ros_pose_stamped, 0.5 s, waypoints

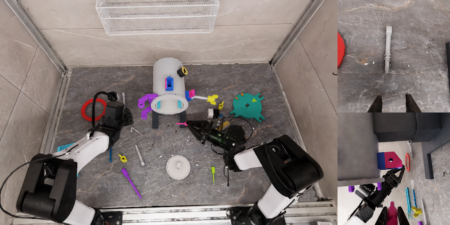R 342 -67 121, 53 85 -6, -9 -2 -100, 13. L 430 218 66, 70 -1 -71, 14 -98 16, 26. Camera 33 30 838, 45 -2 -89, -4 -100 0
right_pose: {position: {x: 0.3424, y: -0.0666, z: 0.1205}, orientation: {x: -0.694, y: 0.222, z: -0.168, w: 0.664}}
right_gripper: {position: 0.0132}
left_pose: {position: {x: 0.4300, y: 0.2180, z: 0.0660}, orientation: {x: 0.920, y: 0.097, z: 0.377, w: 0.047}}
left_gripper: {position: 0.0260}

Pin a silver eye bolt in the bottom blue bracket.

right_pose: {position: {x: 0.3529, y: -0.0840, z: 0.1031}, orientation: {x: -0.693, y: 0.217, z: -0.151, w: 0.671}}
right_gripper: {position: 0.0000}
left_pose: {position: {x: 0.4844, y: 0.2295, z: 0.0437}, orientation: {x: 0.905, y: 0.053, z: 0.421, w: -0.025}}
left_gripper: {position: 0.0272}
